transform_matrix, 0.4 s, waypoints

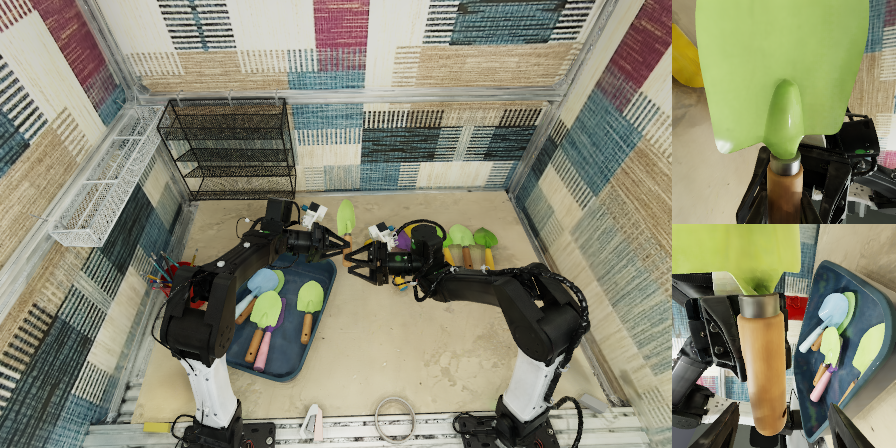R 346 20 167, 12 98 -13, 8 -14 -99, 64. L 387 41 183, 3 -96 -27, -14 -27 95, 22. Camera -116 64 876, 64 -1 -77, -3 -100 -1
right matrix: 0.990 0.077 0.117 0.346 -0.105 -0.142 0.984 0.020 0.093 -0.987 -0.132 0.167; gripper: 0.064
left matrix: 0.990 -0.140 0.032 0.387 -0.007 -0.272 -0.962 0.041 0.144 0.952 -0.270 0.183; gripper: 0.022

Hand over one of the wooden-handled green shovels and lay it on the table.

right matrix: 0.986 0.126 0.109 0.349 -0.095 -0.113 0.989 0.027 0.137 -0.986 -0.100 0.177; gripper: 0.065
left gripper: 0.000
